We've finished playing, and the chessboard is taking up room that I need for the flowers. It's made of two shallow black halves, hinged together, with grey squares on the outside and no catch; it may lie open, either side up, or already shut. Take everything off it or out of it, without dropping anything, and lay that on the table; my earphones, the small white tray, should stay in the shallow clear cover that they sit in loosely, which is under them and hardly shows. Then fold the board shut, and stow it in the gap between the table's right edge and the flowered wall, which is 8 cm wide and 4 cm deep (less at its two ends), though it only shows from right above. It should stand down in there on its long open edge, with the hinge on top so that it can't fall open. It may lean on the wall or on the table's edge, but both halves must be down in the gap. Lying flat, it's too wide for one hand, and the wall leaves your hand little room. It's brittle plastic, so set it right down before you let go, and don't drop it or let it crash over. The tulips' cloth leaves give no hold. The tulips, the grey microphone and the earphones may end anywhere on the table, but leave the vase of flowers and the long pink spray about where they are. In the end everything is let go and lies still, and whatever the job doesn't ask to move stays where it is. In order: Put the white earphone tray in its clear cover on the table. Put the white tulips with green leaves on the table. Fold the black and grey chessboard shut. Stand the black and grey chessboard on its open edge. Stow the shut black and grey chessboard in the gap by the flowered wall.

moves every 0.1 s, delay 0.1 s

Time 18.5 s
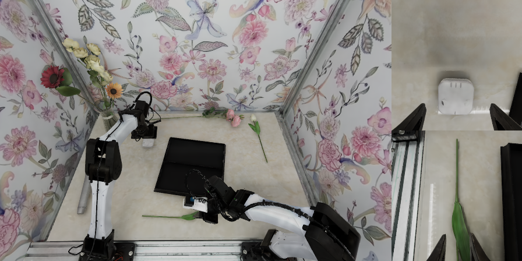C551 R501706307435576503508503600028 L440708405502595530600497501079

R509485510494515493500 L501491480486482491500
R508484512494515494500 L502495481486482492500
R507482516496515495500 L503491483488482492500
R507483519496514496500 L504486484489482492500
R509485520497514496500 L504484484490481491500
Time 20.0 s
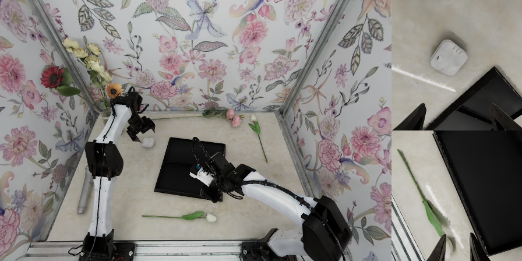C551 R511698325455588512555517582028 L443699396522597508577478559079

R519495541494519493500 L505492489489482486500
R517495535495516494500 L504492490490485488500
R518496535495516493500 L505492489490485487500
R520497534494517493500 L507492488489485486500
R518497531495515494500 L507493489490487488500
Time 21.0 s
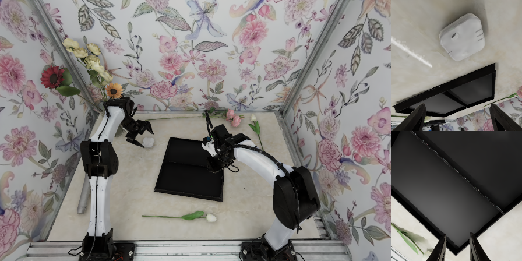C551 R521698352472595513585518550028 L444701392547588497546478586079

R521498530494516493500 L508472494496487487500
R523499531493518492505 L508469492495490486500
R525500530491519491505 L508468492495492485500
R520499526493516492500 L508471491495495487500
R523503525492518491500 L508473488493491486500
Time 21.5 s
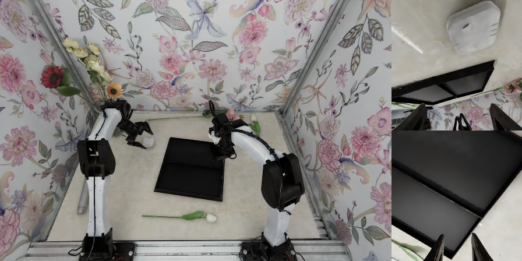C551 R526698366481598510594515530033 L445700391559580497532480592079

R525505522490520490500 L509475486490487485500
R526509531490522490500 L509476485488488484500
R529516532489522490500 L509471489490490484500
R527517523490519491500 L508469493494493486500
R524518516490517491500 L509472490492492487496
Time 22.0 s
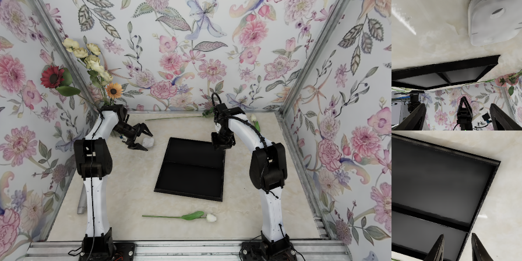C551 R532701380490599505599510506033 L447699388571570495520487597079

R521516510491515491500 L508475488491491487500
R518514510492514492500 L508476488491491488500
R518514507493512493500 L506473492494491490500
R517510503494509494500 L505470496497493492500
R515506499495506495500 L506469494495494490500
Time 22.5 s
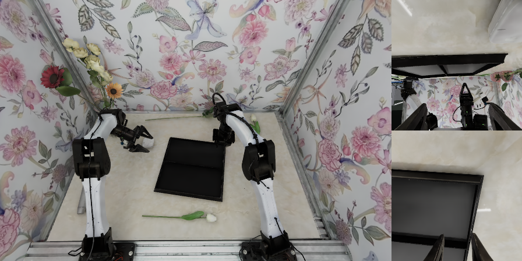C551 R535708387496600499599504489033 L448699385579561494510496599076

R513502498496504496500 L507470491491494487500
R511500498497502496500 L507472490492495489500
R511501498498502496500 L507474488489492487500
R511502498498501496500 L508477486486488486500
R511503498498501496500 L507476488488489488500
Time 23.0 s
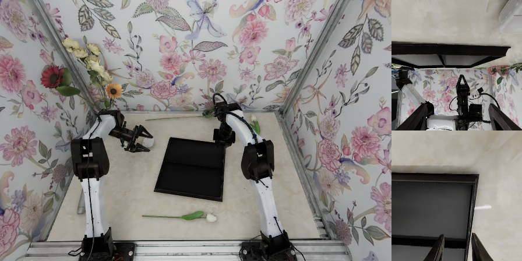C551 R536708386497600497599503486033 L449697383585552495504503600076

R509502498498501497500 L506470492490490488500
R507502499 L506466495492492487500
R503501500 L506469493492494488500
L505473494493496490500
R499499501 L504474494495497493500
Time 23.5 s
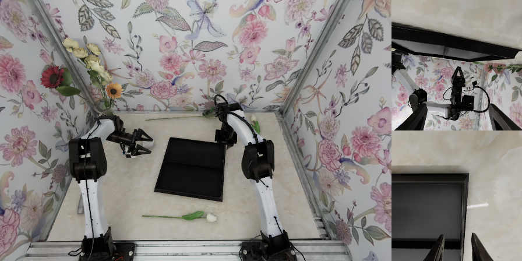C551 R539709386500600495599499485033 L450696381591542497496514599076

L504476494495498495500
L503478494496498496500
L503479495496498496500
L502480496497498497500
L501483497
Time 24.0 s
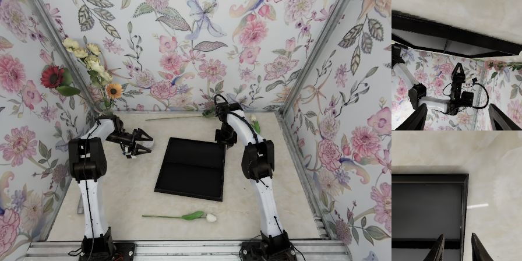C551 R539709386500600495599499485033 L451694380592538497496518598076

L501489498
L500495499
hold
L500503501
L500503501
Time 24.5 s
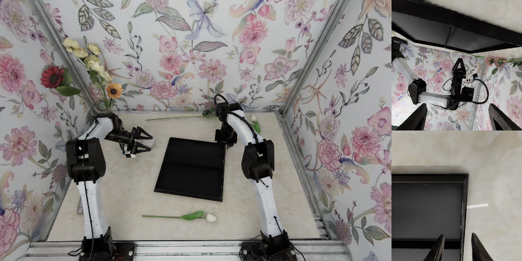C551 R539709386500600495599499485033 L451690380593537498495519598076

L500503501
L500503501
L500503501
L500503501
L500502501
L500502501
L500502500
L500502500
L500502500
L500502500
L500502500
L500502500
L500502500
R502509499
R504516498 L500502500
R504514499
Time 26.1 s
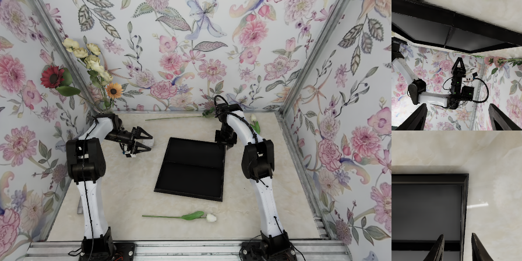C551 R539712385501600493599498485033 L451690380593537498495519598076

R503506505504500501500
R502499510506500502500
R502496509506500502500
R501495508505500502500
R501495507505499501500
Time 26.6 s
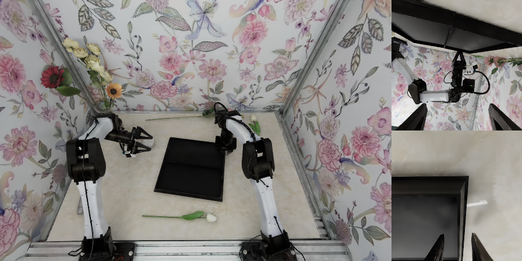C551 R540720384501600491599497484033 L451690380593537498495519598076

R501494506505499501500
R501495505504499501500
R500495505504500501500
R500496506504500501500
R501496505504500501500
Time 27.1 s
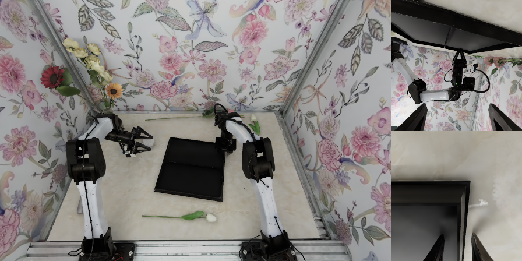C551 R540722384501600492599498485033 L451690380593537498495519598076

R501496504503500501500
R501496504
R501495504502500501494
R501496504502500501494
R501495504502500501488
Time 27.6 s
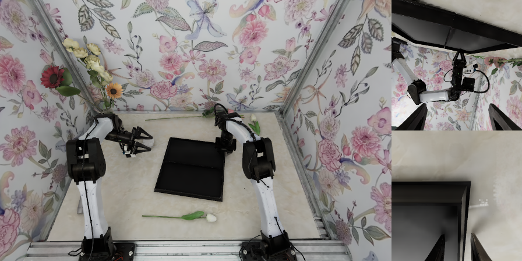C551 R540722384501600493599498485029 L451690380593537498495519598076

R501496503502500500488
R501496502501500500488
R501496500501500500490
R501496500501500500492
R501496500501500500495
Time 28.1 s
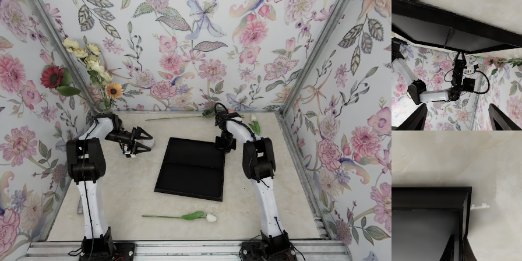C551 R540722385500600495599499484007 L451690380593537498495519598076

R500496501
R499496501
R499496501
R499496501
R499496501
R499496501
R499497500
R499497500
R500497500
R500498499
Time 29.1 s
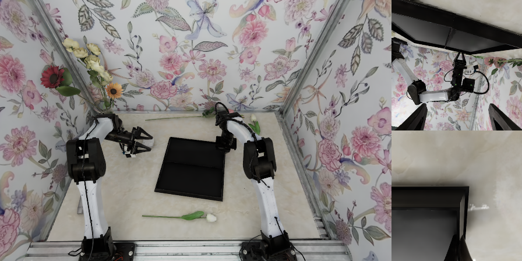C551 R541722386500600496599499485002 L451690380593537498495519598076

R499499498
R499499498
R500499498
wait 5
R499492501506500499500
R499484503514500499500
R499479506520499498500
R497476512525498498500
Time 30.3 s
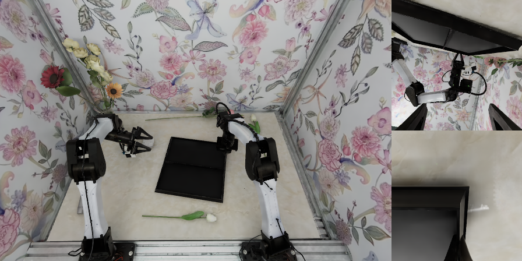C551 R543719383502600499598498483003 L451690380593537498495519598076

R492478519528497498500
R489481523529497499500
R489482524530496499500
R490482524530496499500
R490479524531496499500
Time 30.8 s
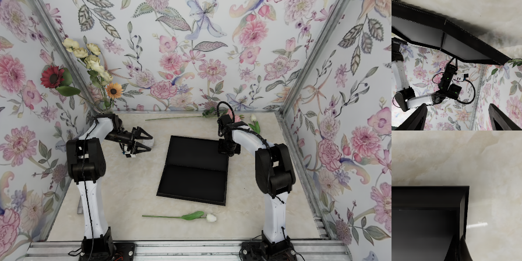C551 R544712380507597523599497484003 L451690380593537498495519598076

R489476526532496500500
R488474527533495500500
R488473526533495500500
R488472525534495499500
R488471525534496499500
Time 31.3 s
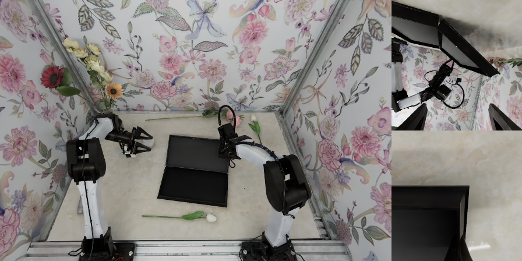C551 R544708378508588547599498486002 L451690380593537498495519598076

R488470523534496499500
R489470521534496499500
R490470518534497498500
R491470516534497498500
R492471514534498498500
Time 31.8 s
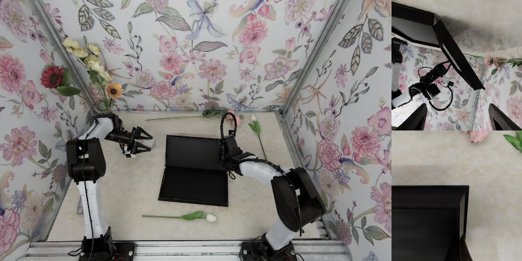C551 R543703376507572569600500490002 L451690380593537498495519598076

R492473511534499498500
R493475508533500499500
R493477505532501499500
R494479503530501499500
R495481502527501499500
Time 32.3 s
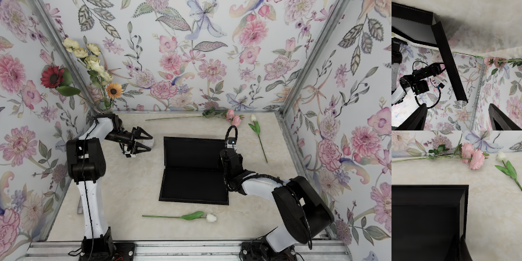C551 R541699373506548588600500493002 L451690380593537498495519598076

R496483501524501499500
R496485504519502499500
R497487504517502500500
R498488502517502499500
R499489499518502499500
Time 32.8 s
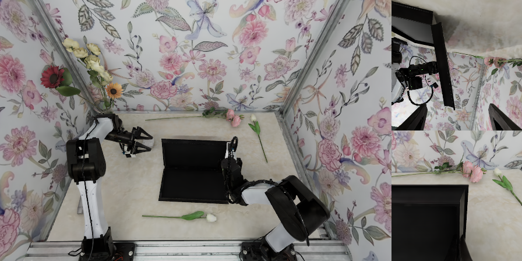C551 R540697371505532595600500494002 L451690380593537498495519598076

R499489498518503499500
R500490500514503500500
R501491502511503500500
R501492503508503500500
R501493503508503500500
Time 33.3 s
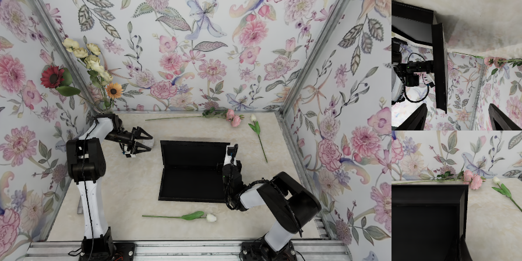C551 R540696370505522597600500495003 L451690380593537498495519598076

R501493503507503500500
R502493503507503500500
R502493502506503500500
R503493502505503500500
R503493501505503500500
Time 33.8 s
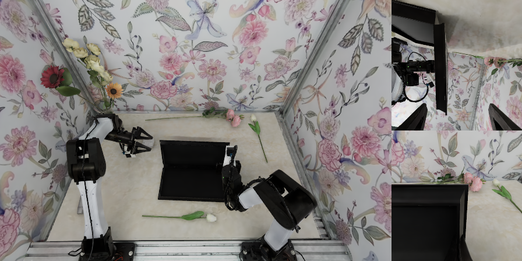C551 R539695370506519598600499494003 L451690380593537498495519598076

R503494501504502500500
R503494501503502500500
R503494501
R503495501
R502496501
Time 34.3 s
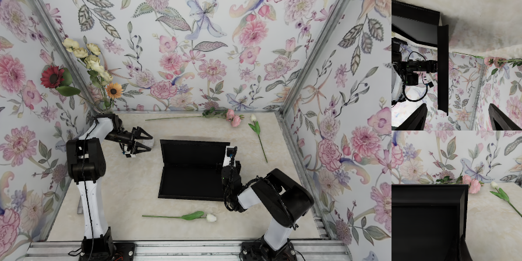C551 R540695370507516598600499493003 L451690380593537498495519598076

R500497501
R499497500
R499497500
R500497501
R500497501
R499497500
R498497500
R499497500
R500498501
R499498501
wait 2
L509493493501501507500
L519487486502502513500
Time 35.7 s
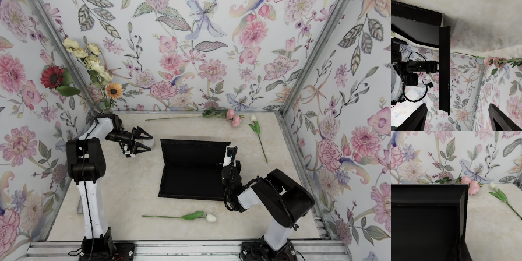C551 R540694370508516598600498492003 L451690380593538498494519598076

L525484485503503514500
L530479488505505511500
L518485497505503507500
L513494500503502504500
L510496503503501503500
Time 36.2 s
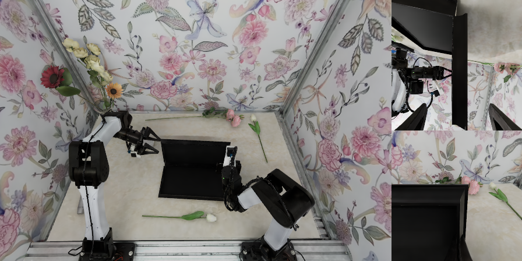C551 R540694370508516598600498492003 L462687374588548491500518598076

L513495504503502502500
L510495504503502502500
L511496503503502501500
L508500502501502501500
L508502501
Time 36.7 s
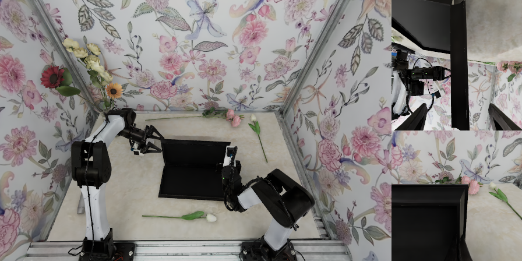C551 R540694370508516598600498492003 L466685375587549490503516599076

L508502502500502501500
L510502501
L510502501500502501500
L507503501
L503503502
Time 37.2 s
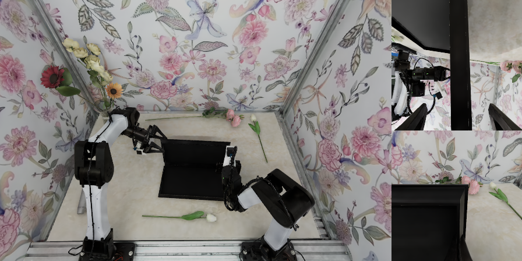C551 R540694370508516598600498492003 L469685375586549488506515599076

L501503502
L500502502
L500502502
L500502502
L500502502
L500502502
L500501502
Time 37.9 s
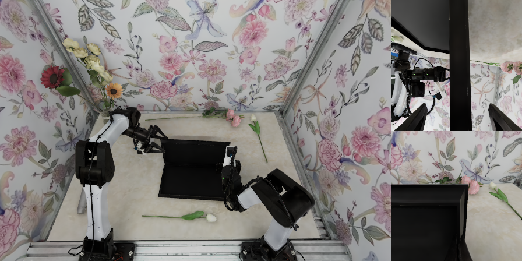C551 R540694370508516598600498492003 L469686375586549487505516599076

hold
hold
hold
hold
hold
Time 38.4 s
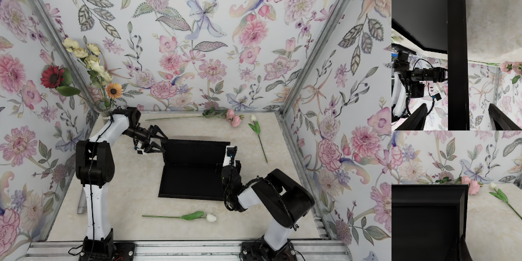C551 R540694370508516598600498492003 L469686375586550487505516599076

L500500500500500500466
L500500500500500500466
L500500500500500500482
hold
hold
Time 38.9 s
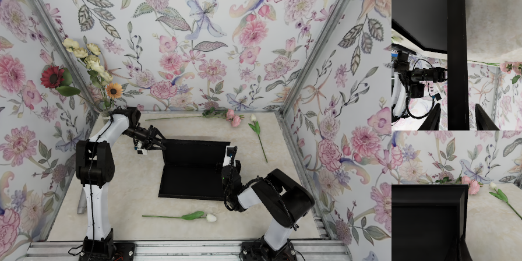C551 R540694370508516598600498492003 L469686375586550488505516599043

hold
L500500500500500500483
L500500500500500500483
L500500500500500500491
hold
hold
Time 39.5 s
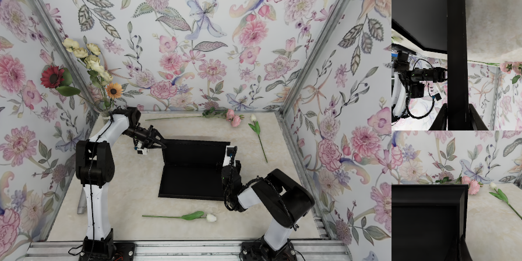C551 R540694370508516598600498492003 L469686375586550488505516599026

hold
L500500500500500500474
L500500500500500500474
L500500500500500500481
L500500499500500500481
L500500499500500500480
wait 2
R500500500500500500522
R501501499500500500522
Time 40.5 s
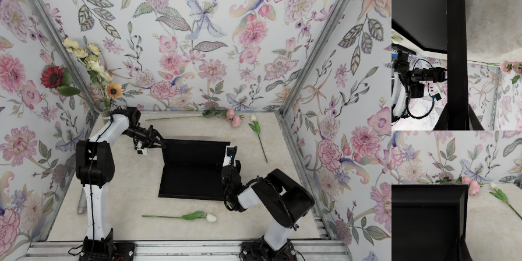C551 R540694370508515599600499492006 L469686375586550488505516599020

R501505498498500498513
R503516496494500495500
R503520483491500493500
R502520472491500493500
R511521465490501492500
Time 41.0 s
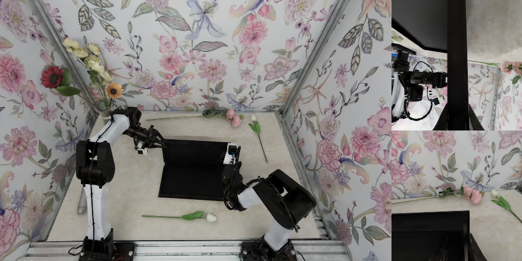C551 R539687371507507600600507493024 L470686375586550487505516599020

R521528463488501491500
R537533472487503490500
R545536479487502489500
R543538486486501489500
R532540487484497490500 L499499491508500500490
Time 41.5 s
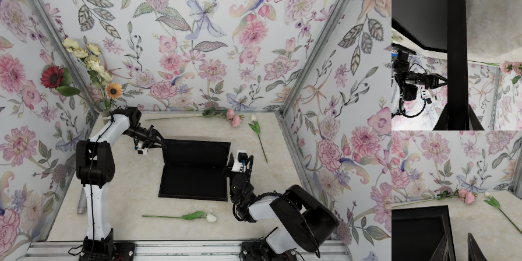C551 R548684361509505599599509491024 L470686375586550487505516599020

R519539486482492493500 L499497482515500499490
R509542486477488495500 L498498477521500499490
R504547487472485497500 L498499478523500500490
R498553487468483499500 L498501482525500500490
R495559487465482500500 L499502483525499501490
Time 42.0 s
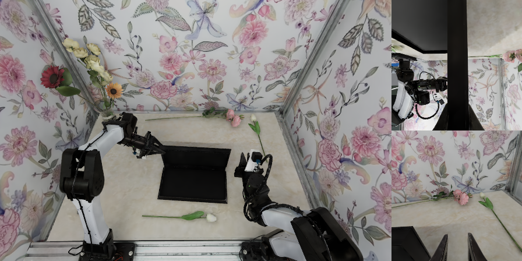C551 R557681360502507600599512497024 L469685366587549497506495600020

R492560487463481501494 L499504483526499501490
R491559486463481503494 L499506483526499501490
R491558483463481504494 L499508485525498501490
R490556481464481505500 L500509485525498501490
R490554479465481506500 L500511486525498501490
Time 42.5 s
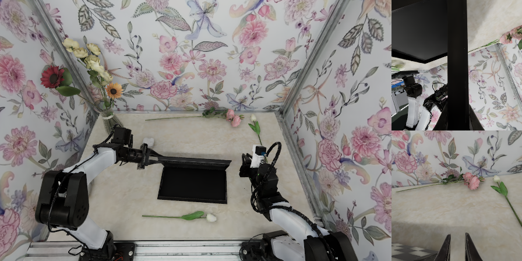C551 R557685361484528595597520511016 L468686355589545513506462592020

R489550478466482507500 L500512487525498501490
R488549477466482508500 L500514488525498501490
R487549475466481508500 L500516488525498501490
R488547474468483507494 L500513493522500502514
R489544473471485506494 L499510498519502504511
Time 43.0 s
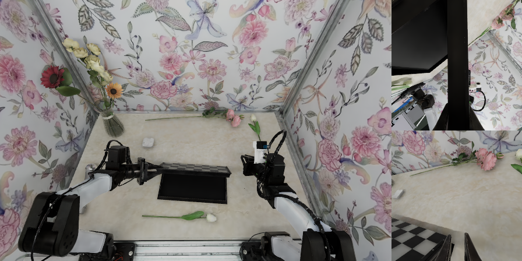C551 R556689361465545582592533522014 L468691345590536526505435576020

R489541473474487505500 L498507502517504506509
R491539474475488505500 L497498506521506505500
R492536475476488505500 L498495506524507505505
R493534475477489505500 L500498503524508505505
R492533474477489506500 L501499501525509505500
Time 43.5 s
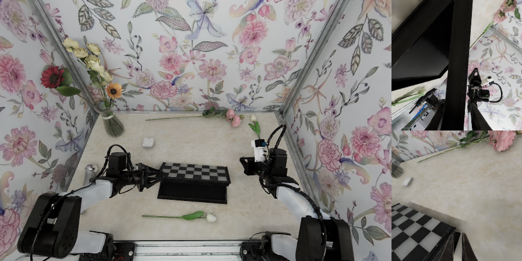C551 R554692360453553570587542527010 L467697342589538526514425564033

R492533473477489506500 L501497502526509505500
R492532474476489506500 L502496503527510505500
R492531473477489506500 L503496503528510505500
R491529473477489507500 L503496503528510505500
R491529471477489507500 L503497503528510505500
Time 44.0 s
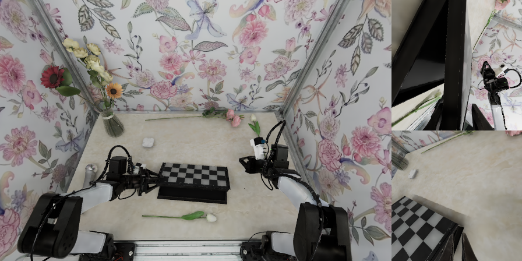C551 R554694360444557560582548530010 L467700338589540524526415546034

R491528471476489508500 L503497503528510505507
R491527470476490508500 L504498504528511504507
R491526469476490508500 L504498504528511504500
R491525468476490508500 L504498504528511504500
R490525468474488510500 L504499504529511504500
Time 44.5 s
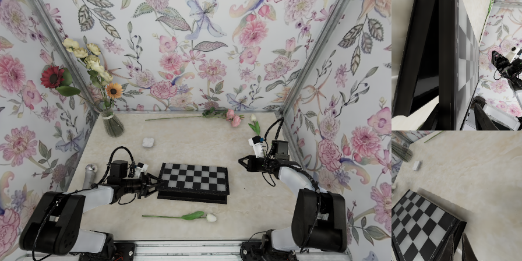C551 R553696360437561549577555531010 L467705335588541522536410523041

R490525467472486512500 L505502503528511504500
R489525465469484514490 L505503505523508502500
R487522462468484515490 L504502507518505500500
R487517460472487513500 L504498510515504498500
R487512460477491511500 L504496511513503498500
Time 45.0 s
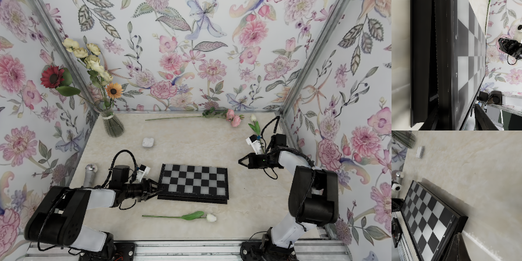C551 R553701361428563529569565531000 L467711332588543521543410506041

R489509461481494509500 L499492512512502498500
R490508466483496508500 L494490513512502497500
R491508469483497508500 L490489512510502497500
R492508471483498508500 L488489511509502497500
R493508473484499507500 L489490510507502498500
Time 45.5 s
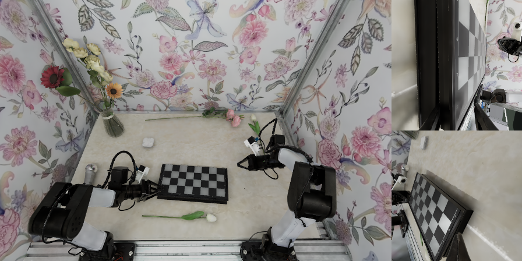C551 R551702358424561522565569531000 L465712332589541521542409501041

R494506476486499505500 L491491510507502499500
R495504479488499504500 L491491510506501499500
R496504482490500503500 L491491510506501499500
R497504485491500502500 L491489511506502498500
R498502490494500501500 L493487511507502498500
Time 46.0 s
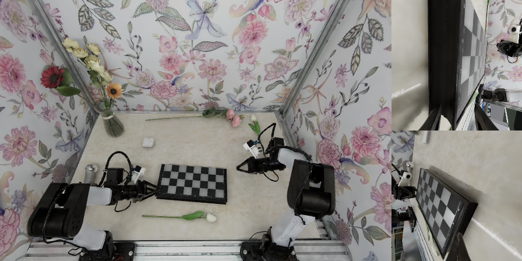C551 R550703353421559516561575526000 L461713332588542522543410501041

R500500496497500500500 L497487510506503497500
L500489508506503497500
L501488510506502497500
L500488511506502497500
L500488511506501497500
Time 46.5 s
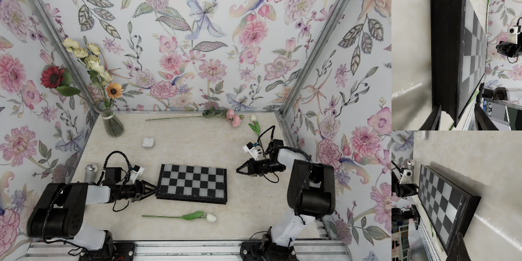C551 R550703351420559513561576523000 L459712332588542521543410499041

L500490510505501497500
L501494505503501498500
L501496503
L500497503
L500499502
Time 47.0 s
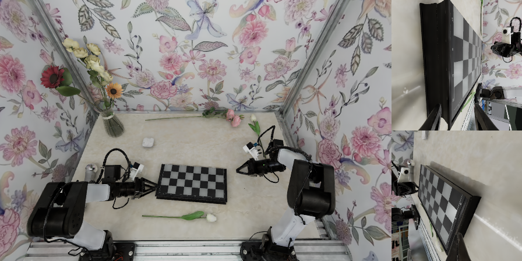C551 R550703351420559513561576523000 L460710334590539522540409496041

hold
hold
hold
hold
hold
